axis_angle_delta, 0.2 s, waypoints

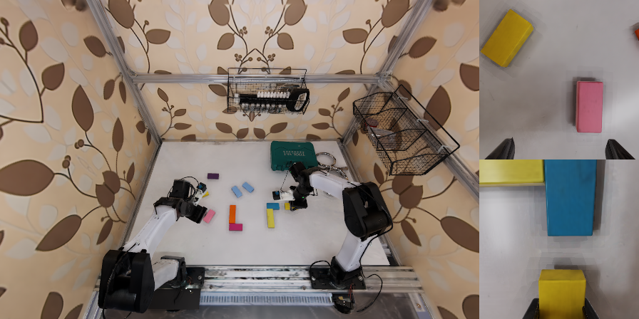R 296 -177 28, -4 16 -99, 100 -4 -5, 29. L 249 255 75, 36 -20 -91, -48 -88 0, 73. Camera -127 59 889, 63 1 -77, 1 -100 -1

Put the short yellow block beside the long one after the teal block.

right position: 0.7 0.8 0.0; rotation: 0.56 -0.72 0.42 3.7; gripper: 0.0
left position: 0.0 0.0 0.0; rotation: -0.74 -0.65 -0.19 0.1; gripper: 7.2
